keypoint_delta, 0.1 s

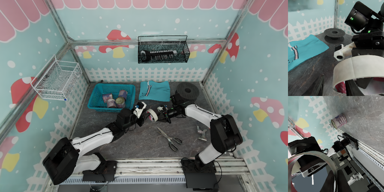R 76 697 360, -93 29 -24, 37 83 -43, 4. L 23 670 394, 76 26 60, 63 -7 -77, 36. Camera 881, 1 79 62, 100 -1 0

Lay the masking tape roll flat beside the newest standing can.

R500500500502504498498496502 L500500500497500504503500497
